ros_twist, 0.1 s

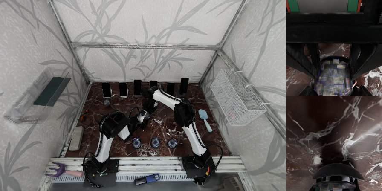R 351 -1 38, -12 13 -98, -69 -72 -1, 43. L 326 19 29, 72 -63 -31, -66 -75 0, 63. Camera -122 76 854, 63 -5 -78, -4 -100 3

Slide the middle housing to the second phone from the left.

right_twist: {linear: {x: 0.001, y: 0.001, z: -0.003}, angular: {x: 0.00, y: 0.00, z: 0.00}}
right_gripper: {position: 0.037}
left_twist: {linear: {x: 0.000, y: 0.000, z: 0.000}, angular: {x: 0.00, y: 0.00, z: 0.00}}
left_gripper: {position: 0.059}
